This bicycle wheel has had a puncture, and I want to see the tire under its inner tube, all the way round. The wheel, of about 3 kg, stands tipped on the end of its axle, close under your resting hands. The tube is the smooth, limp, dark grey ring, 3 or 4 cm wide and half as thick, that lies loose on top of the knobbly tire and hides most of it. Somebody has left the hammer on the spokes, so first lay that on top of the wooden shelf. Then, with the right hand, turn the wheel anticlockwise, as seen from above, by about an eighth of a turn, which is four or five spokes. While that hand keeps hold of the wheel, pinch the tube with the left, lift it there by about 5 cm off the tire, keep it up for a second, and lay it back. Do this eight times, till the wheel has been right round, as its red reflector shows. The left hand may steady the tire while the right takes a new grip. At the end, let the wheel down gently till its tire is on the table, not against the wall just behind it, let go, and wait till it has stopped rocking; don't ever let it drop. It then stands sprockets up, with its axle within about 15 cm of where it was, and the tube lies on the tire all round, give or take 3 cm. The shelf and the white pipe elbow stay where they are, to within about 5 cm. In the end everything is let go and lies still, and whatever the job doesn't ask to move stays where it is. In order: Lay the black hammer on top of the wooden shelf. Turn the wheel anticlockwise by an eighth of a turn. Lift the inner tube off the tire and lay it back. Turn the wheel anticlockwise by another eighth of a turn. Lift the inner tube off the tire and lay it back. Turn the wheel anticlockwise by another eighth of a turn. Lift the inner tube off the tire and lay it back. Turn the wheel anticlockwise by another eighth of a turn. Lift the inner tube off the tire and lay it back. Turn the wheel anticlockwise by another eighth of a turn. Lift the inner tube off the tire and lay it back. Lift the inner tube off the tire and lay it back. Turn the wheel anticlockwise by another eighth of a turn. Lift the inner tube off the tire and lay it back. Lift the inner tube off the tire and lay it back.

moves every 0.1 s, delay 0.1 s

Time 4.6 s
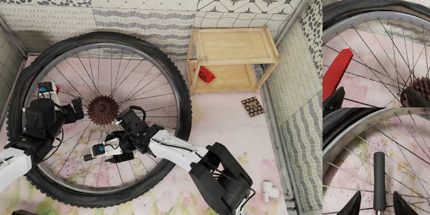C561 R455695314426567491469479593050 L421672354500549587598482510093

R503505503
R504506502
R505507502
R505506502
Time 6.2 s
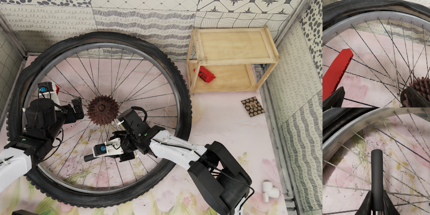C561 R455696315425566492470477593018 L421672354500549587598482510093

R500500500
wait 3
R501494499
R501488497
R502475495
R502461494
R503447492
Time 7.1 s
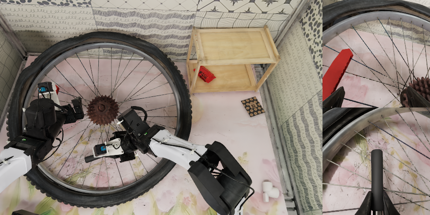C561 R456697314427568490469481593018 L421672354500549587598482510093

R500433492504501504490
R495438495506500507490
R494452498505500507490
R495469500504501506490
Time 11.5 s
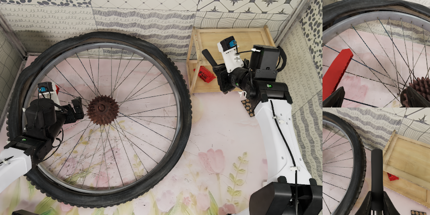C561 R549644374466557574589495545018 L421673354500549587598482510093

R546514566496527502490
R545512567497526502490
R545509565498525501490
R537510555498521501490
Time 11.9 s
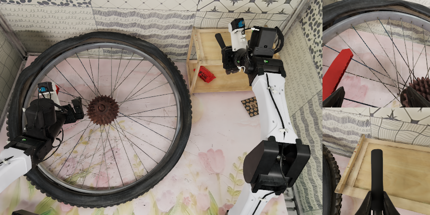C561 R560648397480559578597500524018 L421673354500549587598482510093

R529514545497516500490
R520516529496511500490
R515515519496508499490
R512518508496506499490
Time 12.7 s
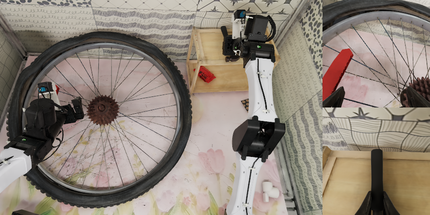C561 R567658415489562577599503512018 L421673354500549587598482510093

R509497502503504497490
R508497500502504497490
R508498499501504497490
R508498499501503497490
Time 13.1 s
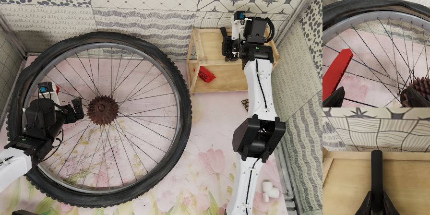C561 R567659416489561579599503511018 L421673354500549587598482510093

R508498498500503497490
R507498498500503497490
R507498498500503498490
R505498498
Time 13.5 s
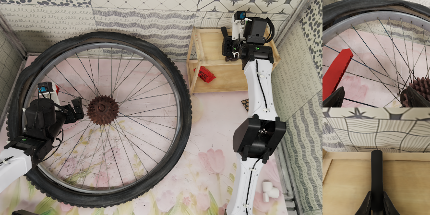C561 R568659416491561579600502510018 L421673354500549587598482510093

R504498499
R503498499
R502499499
hold
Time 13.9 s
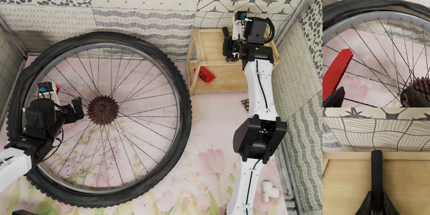C561 R569659415493561579600501508018 L421673354500549587598482510093

hold
hold
R500499499500499500537
R500499500500499500537
R500499500500500500528
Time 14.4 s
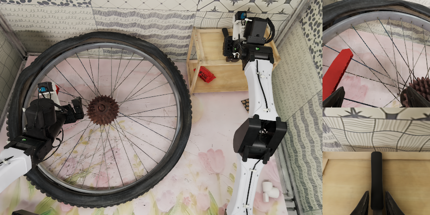C561 R569659415493561579600500508040 L421673354500549587598482510093

R498499500
R497499500
R497499500
R497499500
R497487496501499501500
R497475492502499501500
R497452483505499501500
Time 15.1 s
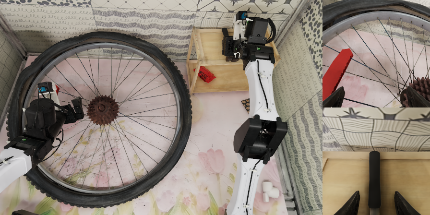C561 R570658415494561579600500508054 L421673354500549587598482510093

R498435475507500501500
R494435454505499500500
R492445437502498500500
R484477423494493497500 L498493491498504503500
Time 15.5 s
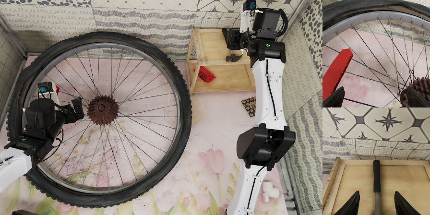C561 R568639406494556583600499508054 L421673354500549587598482510093

R478499424490488493500 L497486482496508506500
R470523429485483490500 L500476464492516512500
R464538431481481489500 L502467451490522517500
R451550436481478488500 L518476442487528522500
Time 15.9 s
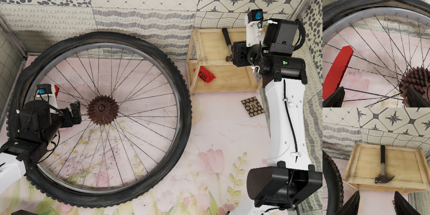C561 R564631380492560579598492516054 L421668348505553585599487502093

R443553440482477488500 L532493436483532525500
R441554444484477487500 L545514432478534528500
R443552447485478486500 L547523430477533529500
R446552448486479485500 L542520431479530530500
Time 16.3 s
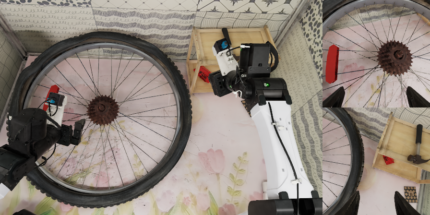C561 R544643360482573566590486541054 L434662330520564574595506469093

R448551448486480485500 L536515434482527530500
R449551447486481485500 L533512437484526530500
R450551446486481484500 L531513439485525530500
R452551445486482484500 L528515440486524530500
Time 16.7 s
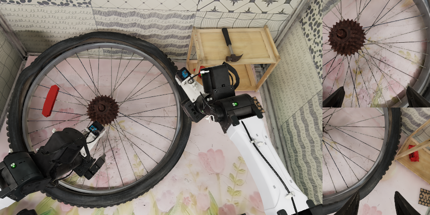C561 R524655344477582553575481563054 L453666308526581553572520433093

R453551445486482484500 L526515441486523529500
R460558450487484484500 L516527446488521528500
R465566456487486485500 L507539451488521526500
R479572471489491486500 L494544462491516522500
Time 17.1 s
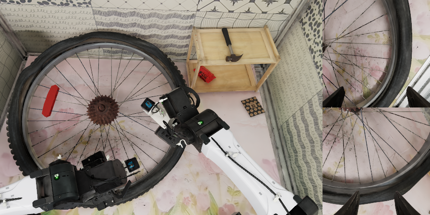C561 R506667327477589539555479581054 L467673288516593534541525412093

R487572484491494489500 L489545470492514518500
R494558493494498492500 L487536479494511513500
R494544496496498494500 L492526484495509509500
R494529497497498496500 L495513491497506505500
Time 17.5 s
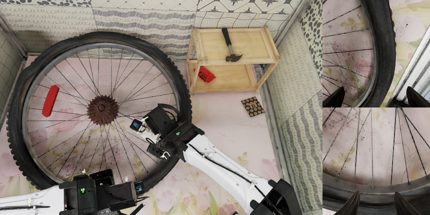C561 R501684321482593531547480586054 L465686279504597525524524406093

R497523497497499497500 L496507495498503504500
R501520496496500496500 L494504497499502504500
R503521494495500495500 L493504497499502504500
R503521493495500495500 L492504497499502504500
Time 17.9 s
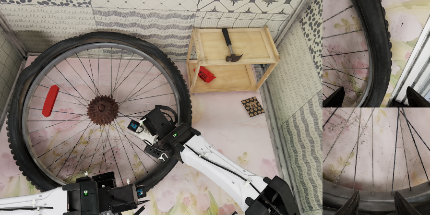C561 R499685322481592533547479586054 L466688278505597524522522405093

R504521493494500495500 L492504497499502505500
R504518493495500495500 L493503498499501504500
R502511495496500497500 L495502499500501503500
R502504496 L495501499
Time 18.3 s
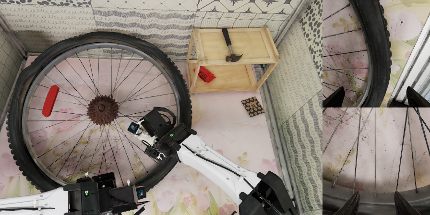C561 R500690321484594530546481587054 L465689278504597523520522405093

R502502497 L496500499
R502501498 L497500500
R501501498
hold
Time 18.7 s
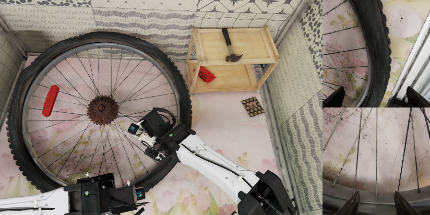C561 R500690321485595529546481587054 L464689277502597523519522404093

hold
hold
hold
R499512503500500500477
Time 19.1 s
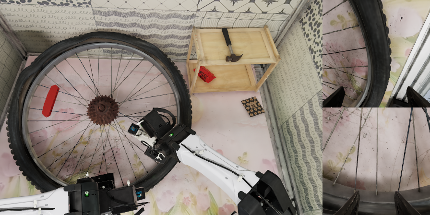C561 R500690320485595528546481587054 L464689277502597523519522404093

R498525505501501500477
R501534507501501500488
R502534509
R500524512503500503500
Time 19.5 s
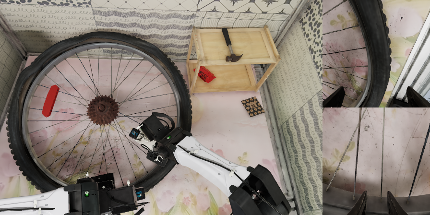C561 R502699319488596525545483587032 L464689277502597523519522404093

R498516513505500504500
R497506514505500504500
R497501511504499503500
R497499509503499502500
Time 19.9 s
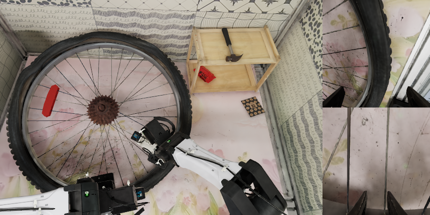C561 R502705320487596527546482587032 L464689277502597523519523405093

R498498508
R499499507
R500499506
R499498505
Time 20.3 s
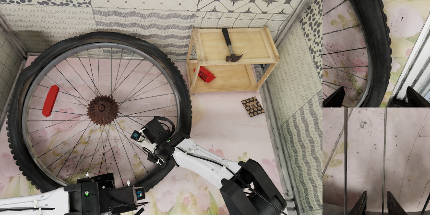C561 R502705321486595528546481587032 L464689277502597523519523405093

R499499503
R499499502
hold
hold
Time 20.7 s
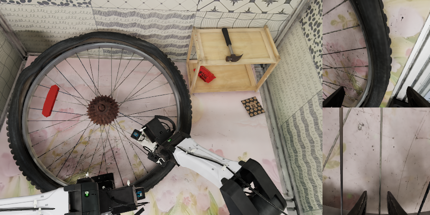C561 R502705322486595529546481587032 L464689277502597523519523405093

hold
R499499500500500500468
R499499500500500500468
R499499500500500500488
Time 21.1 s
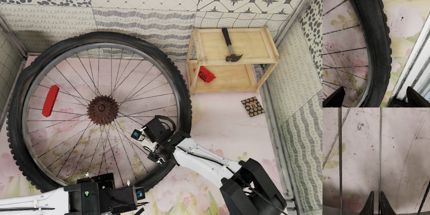C561 R502705322486595529546480587007 L464689277502597524519523405093

R498500498
R498500498
R499500498
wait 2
R503498506499496500498
R507497513499492499498
R512494527500484497498 L500504500
